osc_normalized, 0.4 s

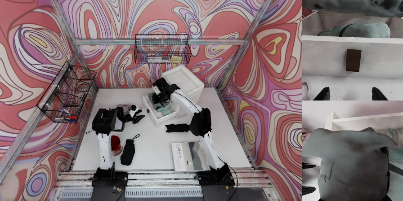R 491 29 127, 37 35 -86, 42 -89 -19, 49. L 433 138 40, 45 -87 -18, -89 -46 1, 47. Camera -131 68 882, 64 0 -77, -1 -100 0

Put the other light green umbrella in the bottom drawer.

[-0.011, 0.022, -0.280, -0.030, 0.064, 0.016, 0.83, 0.000, 0.000, 0.000, 0.000, 0.000, 0.000, -0.08]
